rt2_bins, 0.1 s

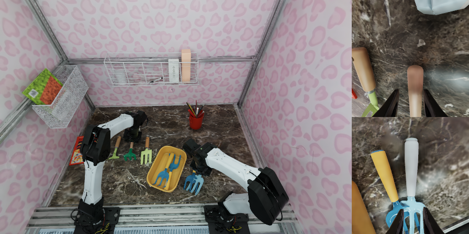R 184 -208 78, 18 -13 -98, -54 -84 2, 29. L 392 207 32, 4 31 -95, -1 -95 -32, 33. Camera -152 -79 873, 66 0 -75, -2 -100 -2

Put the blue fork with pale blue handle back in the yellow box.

0 128 128 128 128 128 128 181 126 129 135 128 129 128 166
